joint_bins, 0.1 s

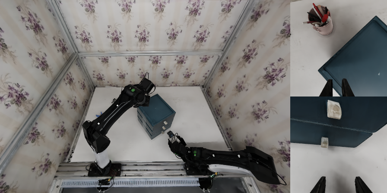R joints 68 57 11 -4 40 16, 180 -139 62, 79 23 -57, 46 -84 30, 41. L joints -41 103 113 -73 -15 -26, 342 65 276, 51 -8 -86, -18 -98 -1, 12. Camera -133 49 889, 65 0 -76, -1 -100 0

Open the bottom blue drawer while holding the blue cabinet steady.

129 131 129 130 126 126 117 126 132 134 125 130 127 32
